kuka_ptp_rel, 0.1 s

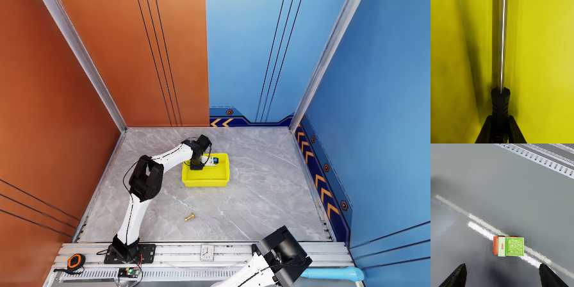R joints 120 104 69 -56 -36 -91, -243 -81 72, -50 -31 -81, -50 86 -2, 72. L joints -34 133 107 -50 -9 56, 433 49 29, 30 2 -95, -95 0 -30, 19. Camera -125 -52 878, 65 0 -76, 0 -100 0

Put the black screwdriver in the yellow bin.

R: PTP_REL {A1 0.13, A2 0.17, A3 -0.28, A4 0.96, A5 0.23, A6 0.56}
L: GRIP(14.6)
